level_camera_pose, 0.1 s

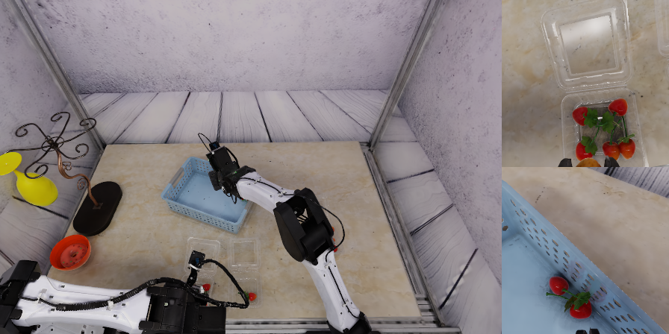R -103 769 642, -22 66 71, 92 -11 39, 0. L -159 737 240, -5 77 64, 95 23 -21, 18. Camera 874, -1 75 66, 100 1 0
R474692410478566571592489539000 L460684310495577564595523479018

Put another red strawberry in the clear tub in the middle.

R474693410478566572592489538000 L460685310495577563595523479011
